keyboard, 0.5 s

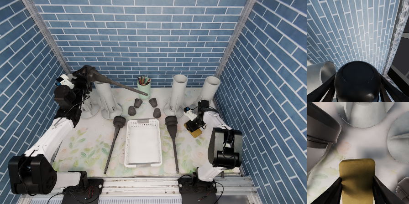R 263 812 463, -13 96 25, 85 -3 53, 59. L -339 469 573, 14 -18 97, 19 -96 -20, 86. Camera 881, 1 77 64, 100 -1 0

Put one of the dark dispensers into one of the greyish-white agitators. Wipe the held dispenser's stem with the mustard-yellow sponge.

R> a3 f28 s1 x40 L> d1 x40
